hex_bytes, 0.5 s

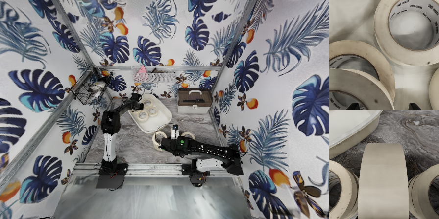R 67 701 317, 1 71 70, 100 -1 0, 36. L -252 814 706, 8 83 55, 99 0 -14, 46. Camera 891, 0 77 64, 100 0 0

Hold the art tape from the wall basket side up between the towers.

7FB7FE8008037F87FAFFF7F77FE81580080080082B
